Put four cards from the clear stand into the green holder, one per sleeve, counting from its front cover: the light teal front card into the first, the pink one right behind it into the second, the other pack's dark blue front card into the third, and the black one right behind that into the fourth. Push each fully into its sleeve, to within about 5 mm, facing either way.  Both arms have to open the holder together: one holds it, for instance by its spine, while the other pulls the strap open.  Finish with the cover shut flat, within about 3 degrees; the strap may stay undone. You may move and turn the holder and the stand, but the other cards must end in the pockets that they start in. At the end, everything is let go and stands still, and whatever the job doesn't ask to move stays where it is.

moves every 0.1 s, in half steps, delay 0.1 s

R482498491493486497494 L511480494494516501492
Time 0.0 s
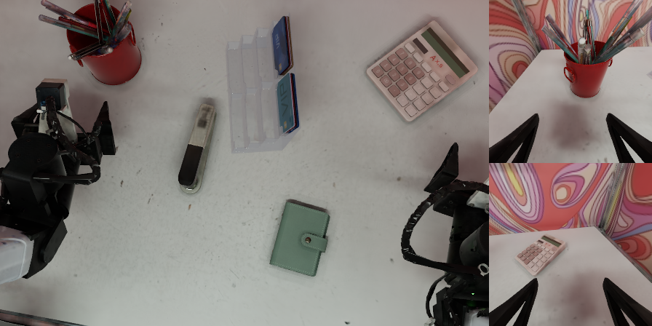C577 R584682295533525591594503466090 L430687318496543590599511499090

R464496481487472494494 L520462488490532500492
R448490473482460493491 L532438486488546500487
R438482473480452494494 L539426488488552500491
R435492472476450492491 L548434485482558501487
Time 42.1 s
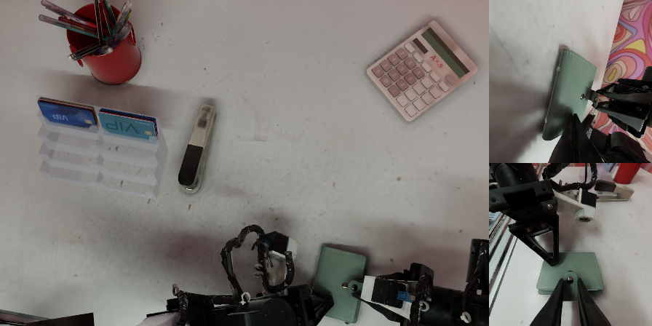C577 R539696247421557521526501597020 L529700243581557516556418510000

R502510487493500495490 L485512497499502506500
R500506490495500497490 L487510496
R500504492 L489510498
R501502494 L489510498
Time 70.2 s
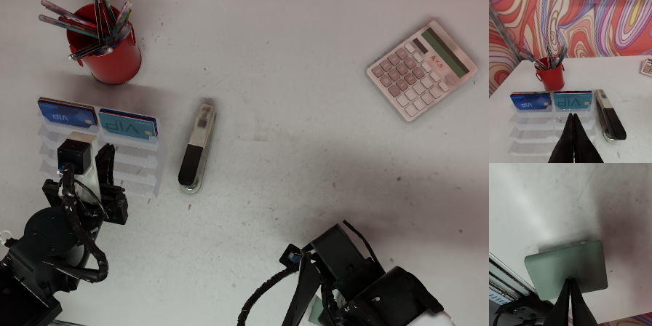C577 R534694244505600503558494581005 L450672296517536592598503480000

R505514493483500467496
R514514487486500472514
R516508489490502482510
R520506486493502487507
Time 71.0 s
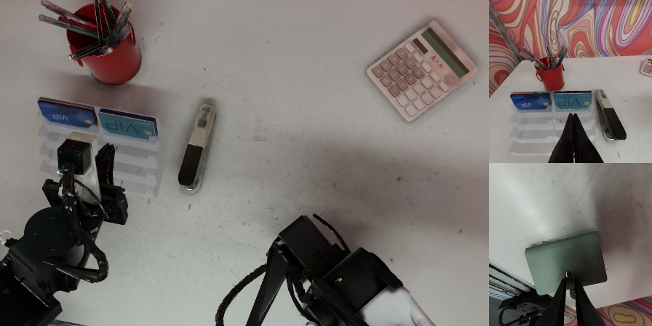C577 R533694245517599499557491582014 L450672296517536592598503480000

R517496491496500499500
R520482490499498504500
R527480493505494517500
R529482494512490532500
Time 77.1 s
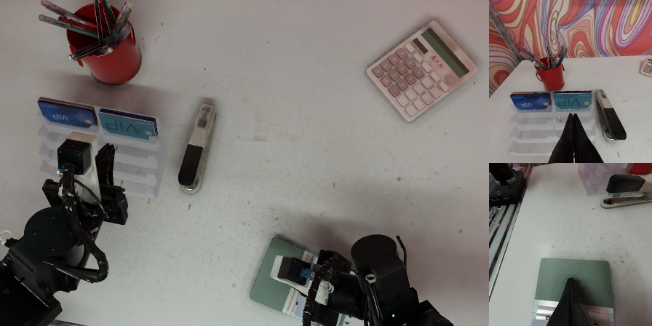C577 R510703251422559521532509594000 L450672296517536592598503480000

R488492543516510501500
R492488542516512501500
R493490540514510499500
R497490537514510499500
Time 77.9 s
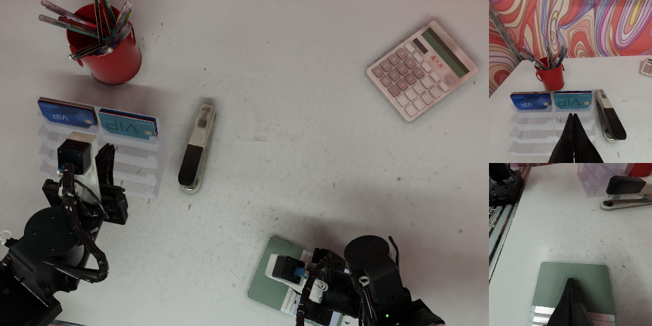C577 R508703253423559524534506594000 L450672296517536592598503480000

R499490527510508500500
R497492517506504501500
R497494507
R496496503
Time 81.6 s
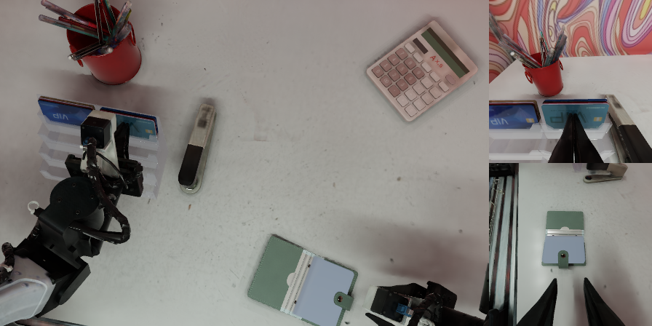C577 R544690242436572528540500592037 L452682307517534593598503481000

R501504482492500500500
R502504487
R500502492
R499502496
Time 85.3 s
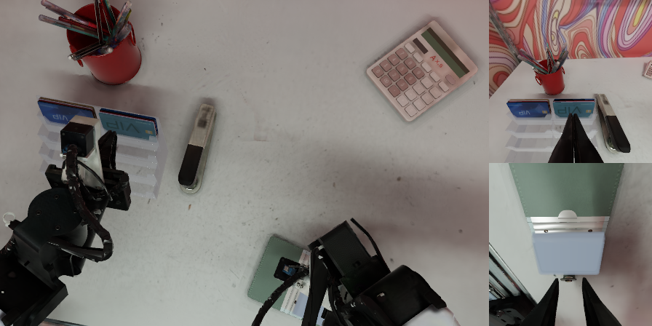C577 R534698243498600500541501591033 L450671300516537591598502482000

hold
R500500500500498500489 L503518506510502498500
R500500500500498500489 L506540511520502496500
R500500500500498500483 L507560515526502497500
R500500500500500500488 L505562513532502496500
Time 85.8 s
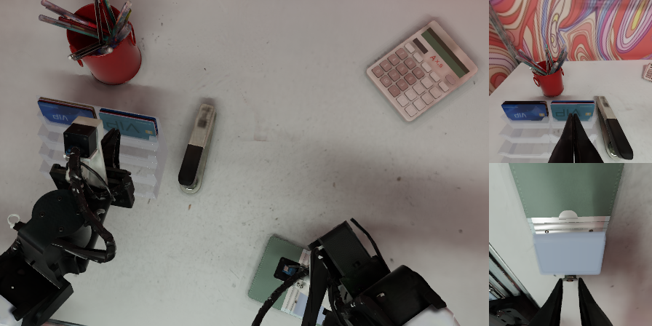C577 R534698243498600500541501591022 L451676301517535592598503481000

R500500500500500500480 L506518521535502489500
R500500500500500500480 L509478527540500484500
R504498497507498513480 L507454527535500483500
R507494497512498528490 L504462520526500489500
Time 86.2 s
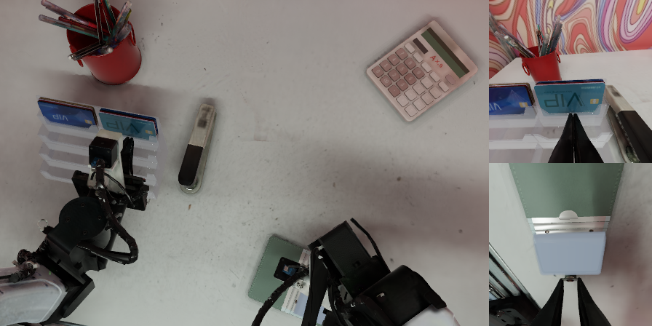C577 R534698243498600501541500591020 L452688304517530594598505480000

R509490494518498541490 L499468515517500493500
R505486495519498547490 L498480513511500496500
R498484498522494549490 L496492509
R493482503522492553490 L495502507
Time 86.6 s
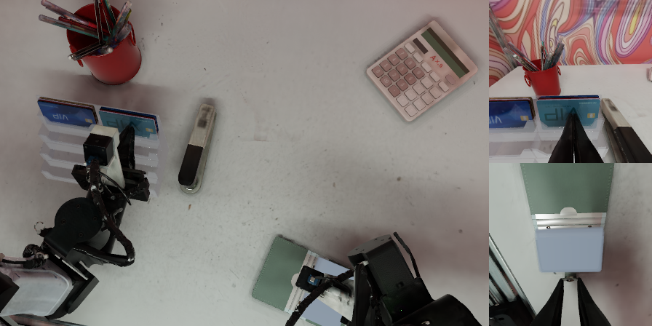C577 R538698241479597510544501590020 L454682306518519596598501481000

R491482504523490555490 L495508505
R489482504525490554490 L494510501
R489482504527488554490 L496510499
R486480503529488555490 L495510497
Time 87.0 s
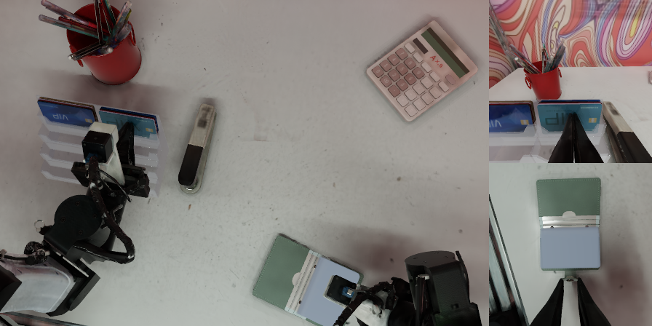C577 R540698240460590517545503589020 L453682307518519597598501482000

R486480503529488555490 L495510497
R486478503531488555490 L495510497
R486478503533488557490 L495510497
R486478503535486556490 L497508496
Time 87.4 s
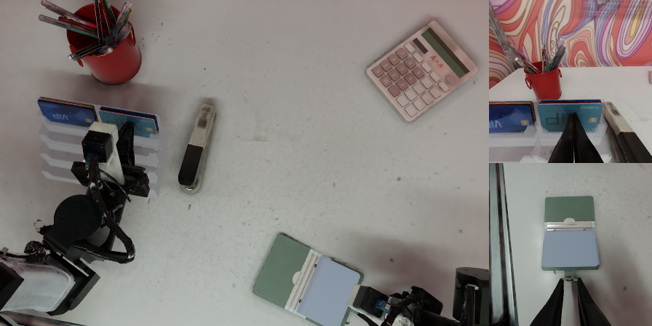C577 R542699239441576526546505589020 L453682308518519597598501482000

R483474505531486543490 L497506496
R481472506526486528490 L499506494
R480474504521488516490 L497504496
R485476505515492513490 L498502498
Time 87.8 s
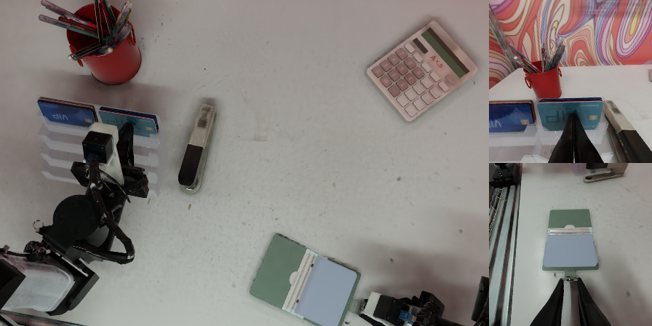C577 R542699239428563530543506590020 L453683307518519596598502481000

R489480504511496512490
R491482504508496511490
R490484502506498509490
R494488501503498507490
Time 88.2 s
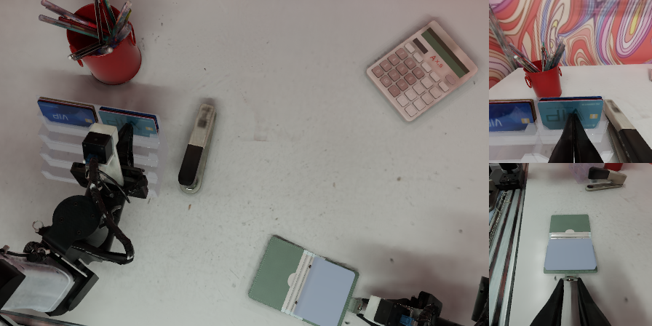C577 R541697239426559531541503591020 L453683307518519596598502481000

R496492501
hold
hold
hold
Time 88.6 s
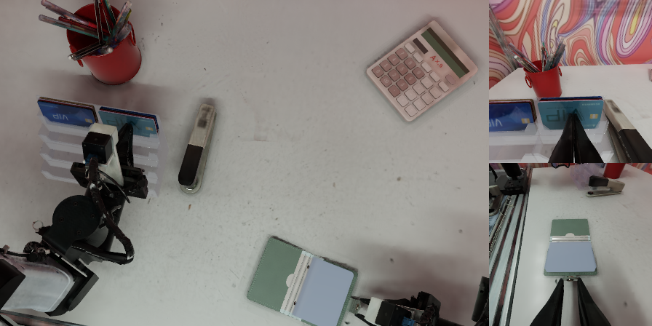C577 R540696240424557531540502592020 L453683307518519596598502481000

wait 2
R502502500498502498509 L498498492
L497496482
R502502502500502498518 L495486476496500501500
R502502502500500498517 L497476476494500501500
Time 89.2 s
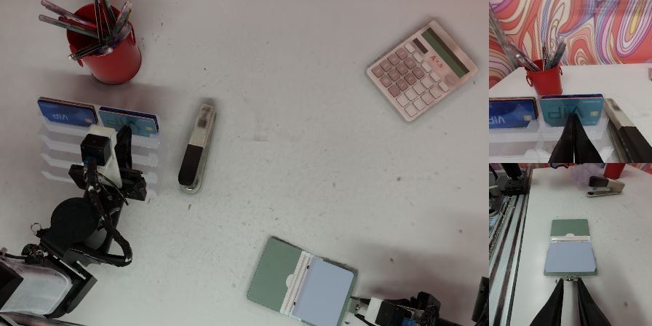C577 R540696239424556531540503592027 L452683305518520596598502481000

R504504501496500491510 L500468480486500503500
R504506499493500483500 L499480482479498506500
R508508500492502477500 L495498485471496510500
R511508504491502475500 L498510490470496512500
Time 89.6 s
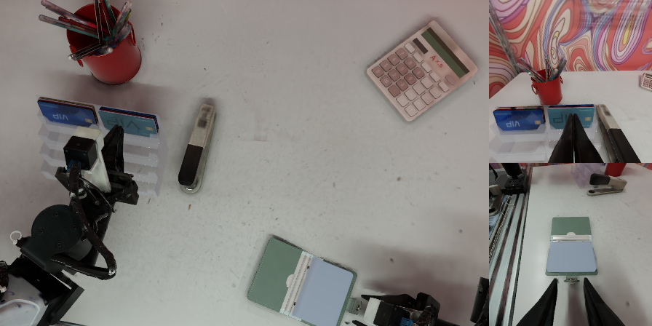C577 R539696239425559530539503592037 L452672303520518596598500480000

R514510508492504477500 L498520490470496512500
R514510508492504479500 L496520491472496512500
R514510508494504479500 L497510493477496508500
R514506508494504481500 L497500494483496505500
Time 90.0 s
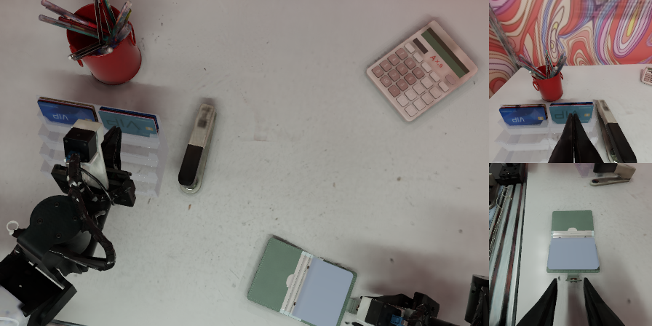C577 R540697238429565527539504592037 L451672302518528594598502480000

R512506510496504480500 L499492494484496503500
R512504510497504482500 L499490496486496503500
R512502510499502486500 L502492498490496502500
R512500512500502488500 L502496498494498501500
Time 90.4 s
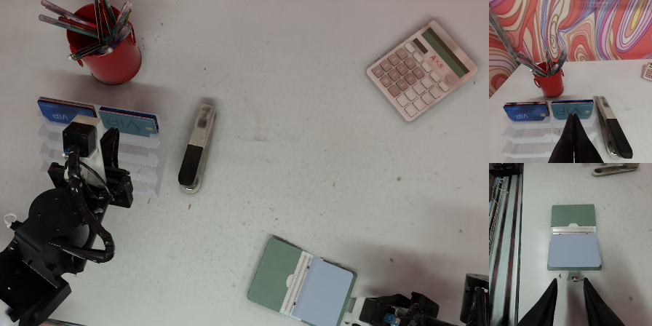C577 R540698238433570525540505592037 L451671301517534592598502481000

R511500514502502489500
R511500512502502491500 L502494500
R508500511503502493500 L502492502
R505500507 L502490502
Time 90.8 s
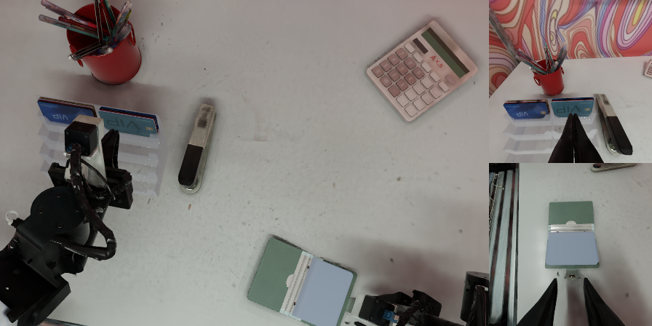C577 R541698238435572526540504591037 L451672301517537591598503481000

R503500506 L502488502
R501498504 L503488504
R499498504 L501492504
R499498504
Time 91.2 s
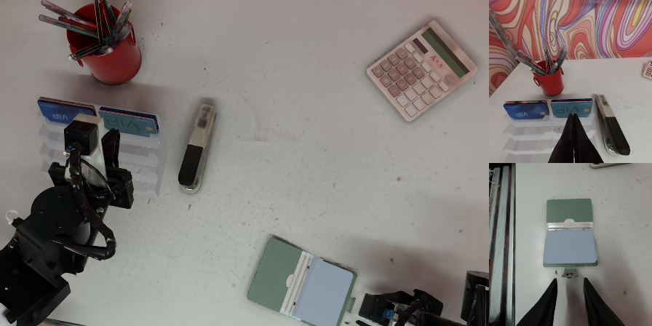C577 R541698239437573526541503591037 L451670301517536592598502481000

R499498504
hold
hold
hold
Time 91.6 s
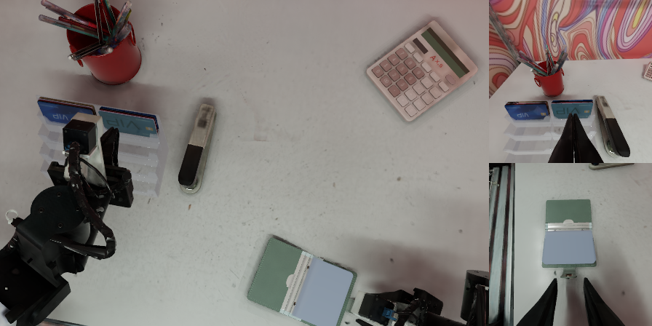C577 R541698239437573527541502591037 L451670301516536592598502482000

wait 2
L503504516
L506508531
L508504541502498500500
L510494543506500497500
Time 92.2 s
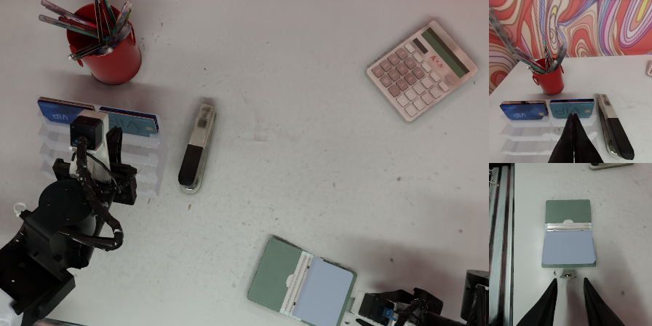C577 R541698239437573527541502591037 L452673303515540591598504482000

L511484537509502494500
L510484533509502494500
L509488527509504494500
L508490521507504497500
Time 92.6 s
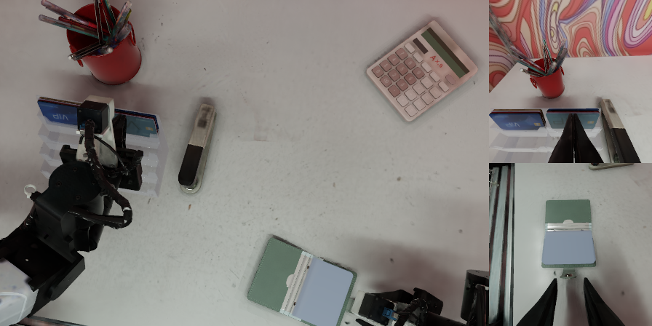C577 R541698239437573527541502591037 L453675308514540591599503484000

L505492515507504497500
L506494511507504497500
L504498509507504497500
L503504506506504497500
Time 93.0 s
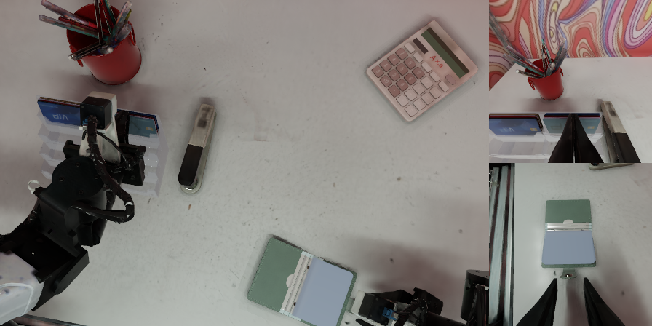C577 R541698239437573527541502591037 L453675310514539591599503484000

L501502504506504499500
hold
hold
L498504498
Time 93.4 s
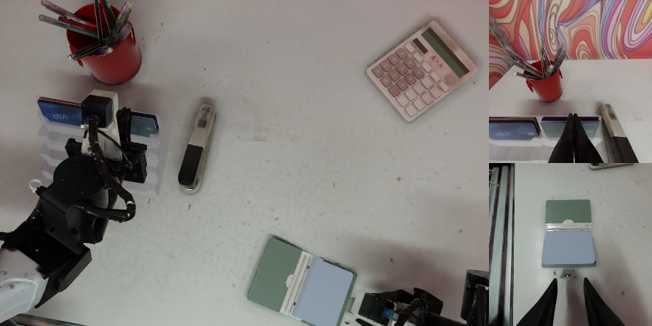C577 R541698239437573527541502591037 L454675311515537592599502484000

L497506496
L497508496
L497508496
L500504498
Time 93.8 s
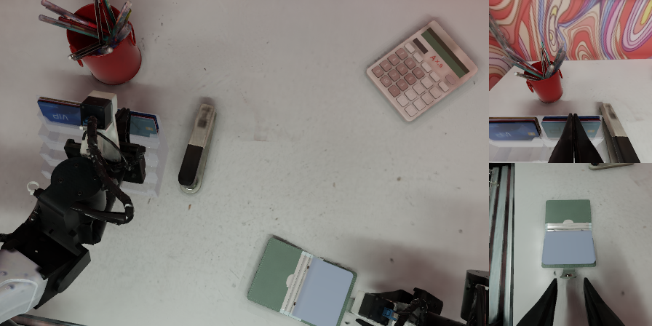C577 R541698239437573527541502591037 L453676310515536592598503483000

hold
hold
L500504500
L500504500
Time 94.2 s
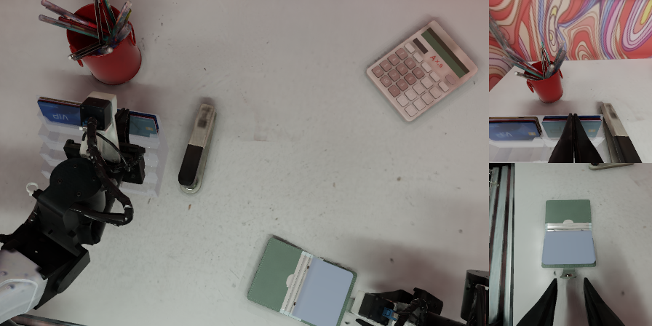C577 R541698239437573527541502591037 L453676310515536592598503482000

L500504500
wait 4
L500504498
L500506498
L500506498
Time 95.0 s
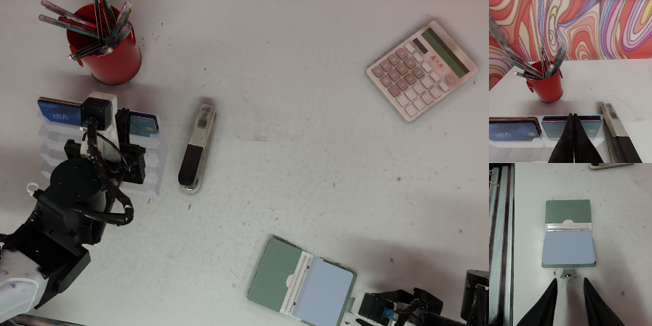C577 R541698239437573527541502591037 L453676310515536592598503482000

L500506498
L500506498
L500506498
L500506498
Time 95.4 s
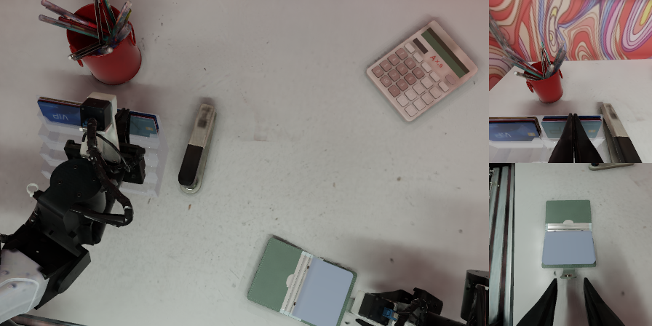C577 R541698239437573527541502591037 L453676310516535592598502482000

L500506498
L500504498
L500504498
L500504498
L500504498
L500504498
L500504498
L500504498
L500504498
L500504498
L500504498
L498504498
L498504500
L500504498
L500504498
L500504498
L498504500
L500504498
L500504498
L500504500
L498504500
hold
L498502492
L497502486
L496502480
L493502477
L493504477
L493506475
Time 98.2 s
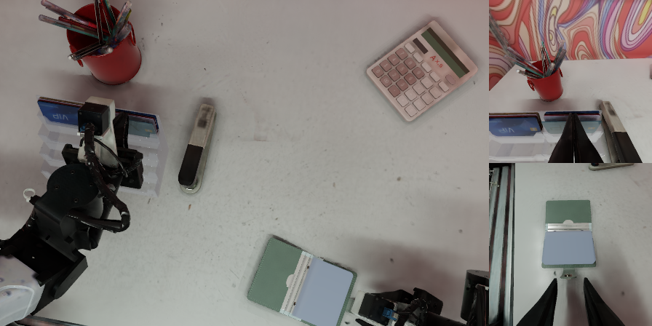C577 R541698239437573527541502591037 L453676308516536592598503482000

L494496481
L498462492509496494500
L503432506516494489500
L504422511516494489500
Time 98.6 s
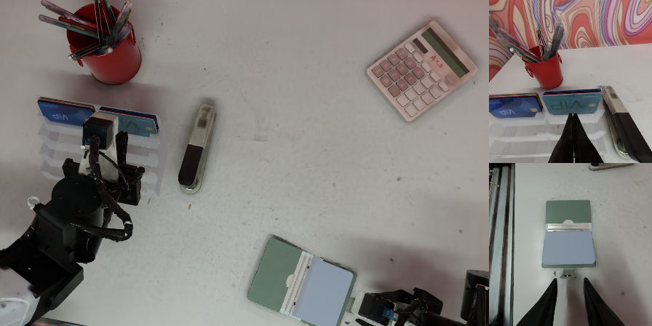C577 R541698239437573527541502591037 L451681303515544589598506480000

L504424511510506500500
L504422511506518509500
L508426509501528518500
L507436505497536525500
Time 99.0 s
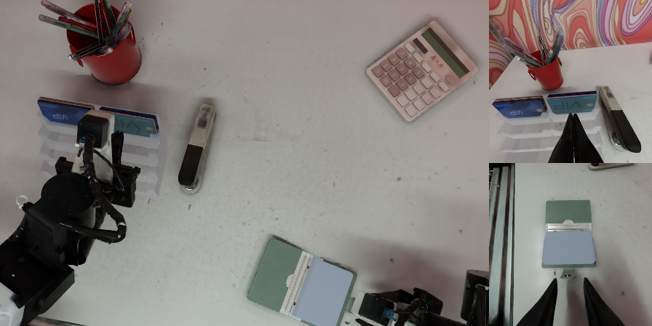C577 R541698239437573527541502591037 L450675302518547586596509475000

L512446500493542528500
L512448498494544530500
L515448495494546530500
L516446497494546530500
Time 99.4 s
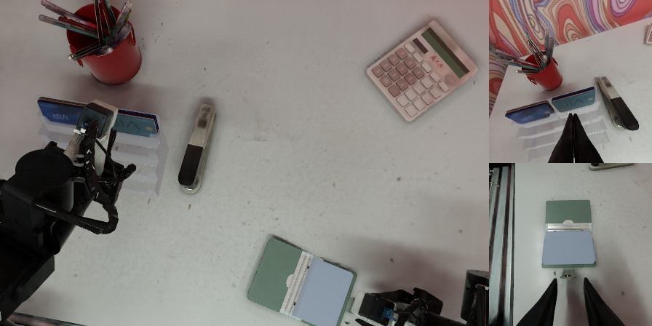C577 R541698239437573527541502591037 L449673301523558578590519460000

L514444497495546529500
L512444498495546529500
L512454498494546530500
L512460500492546530500
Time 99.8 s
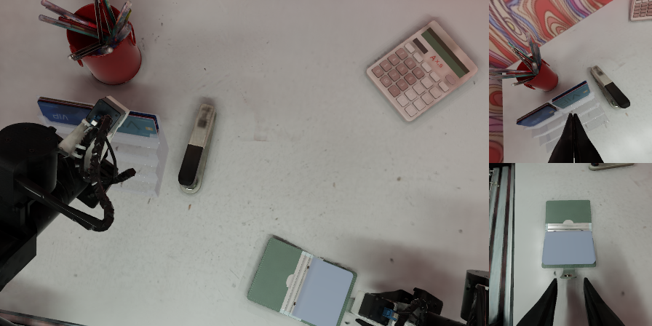C577 R541698239437573527541502591037 L449668299528569567576527441000

L511464502492546530514
L509466506494544530506
L508470509494544530500
L509476513494544530500
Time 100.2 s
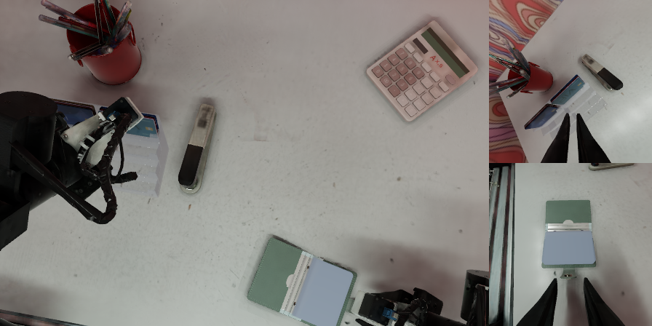C577 R541698239437573527541502591037 L450667297527582551554531422002

L509480517494544530505
L508484519494544530505
L508486521493544528506
L508486521493544528500
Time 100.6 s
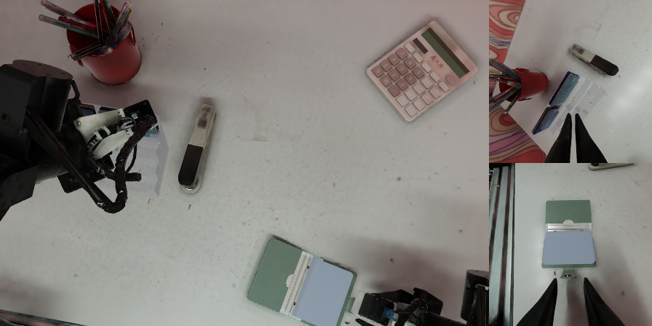C577 R541698239437573527541502591037 L450667298522590538535529411005

L508488523494544530500
L506488521494544530500
L502490522494544532500
L504492520494544532500
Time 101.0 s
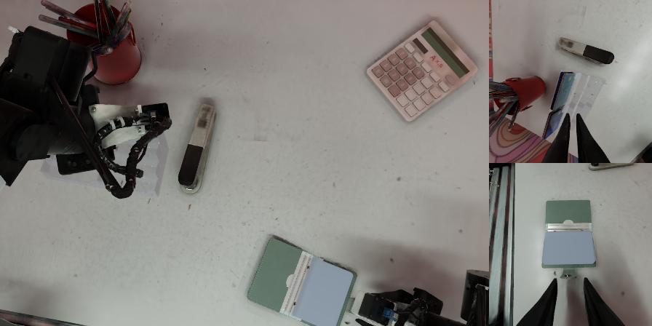C577 R541698239437573527541502591037 L450668300515596525513523404007

L504494520492544534507
L502496520490544534507
L501494516497532525500
L498492513501520514500
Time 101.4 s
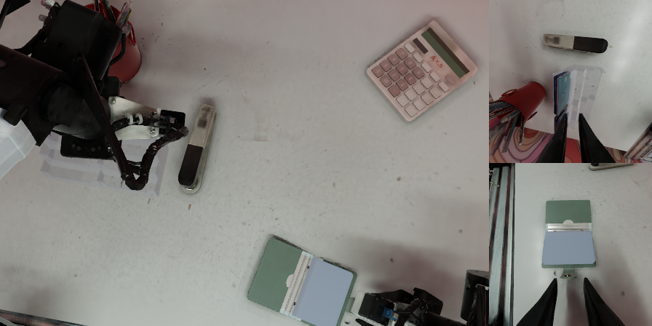C577 R541698239437573527541502591037 L451669302503599513487514402014

L498488509505510507500
L501486514509506502500
L506484519510504500500
L508484519510504500500
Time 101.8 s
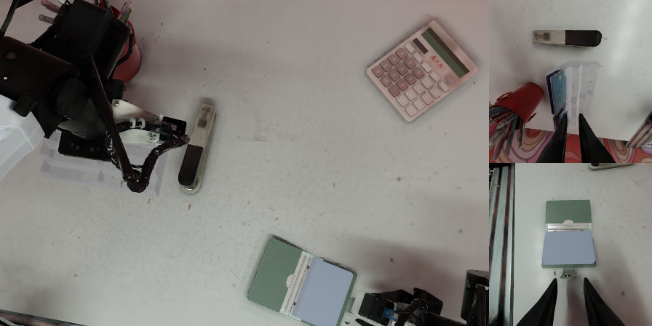C577 R541698239437573527541502591037 L449670301500599511484511402014

L508486519510502498500
L507490515508502498500
L504496509
L504496509
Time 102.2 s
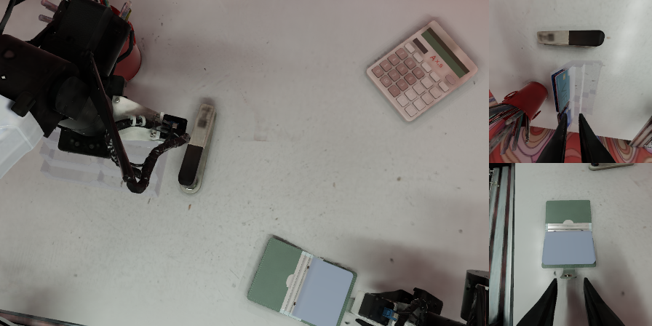C577 R541698239437573527541502591037 L450668302500599514482514403014

L503498507
L503498506
hold
hold
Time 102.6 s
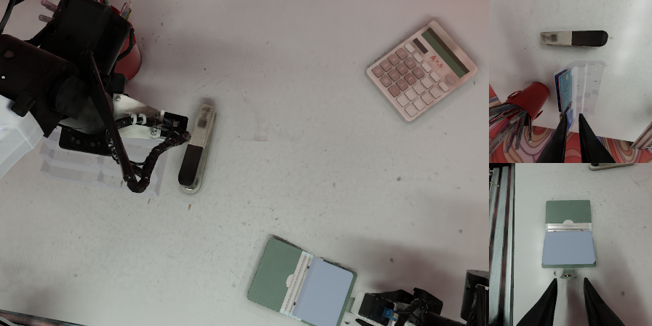C577 R541698239437573527541502591037 L450668303500599516482515403014

hold
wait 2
L500498498504488489500
L500496498510478480500
L499496494514468469496
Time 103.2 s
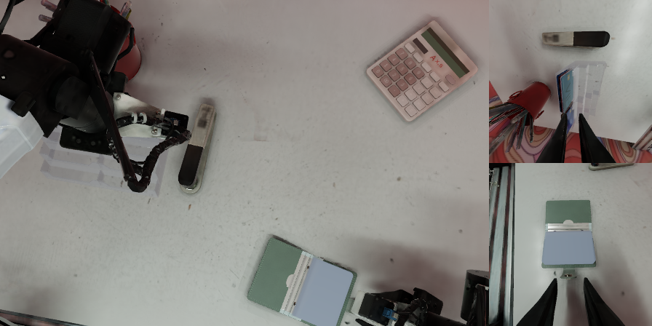C577 R541698239437573527541502591037 L450668303501599517483517403014

L500492492517462462500
L502490500519458460500
L507490505520458457500
L509492506520458457500
